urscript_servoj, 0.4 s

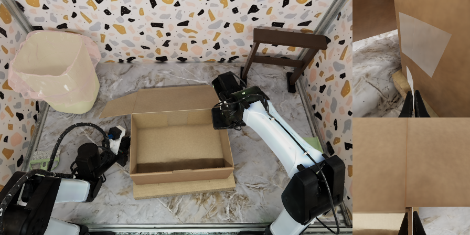R joints 23 105 92 -64 5 19, 368 -165 138, 25 1 -97, 6 -100 1, 4. L joints -11 93 15 57 24 8, 336 171 72, 77 -56 -31, -58 -81 3, 2. Camera -4 -1 850, 48 0 -87, 0 -100 0
servoj([0.4087, 1.8312, 1.5971, -1.1180, 0.0812, 0.3299]) # right
rq_move(244) # right
servoj([-0.1886, 1.6304, 0.2583, 1.0030, 0.4211, 0.1356]) # left
rq_move(250) # left

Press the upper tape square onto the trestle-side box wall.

rq_move(255) # right
servoj([-0.2349, 1.6184, 0.2541, 1.0437, 0.3650, 0.1192]) # left
rq_move(255) # left
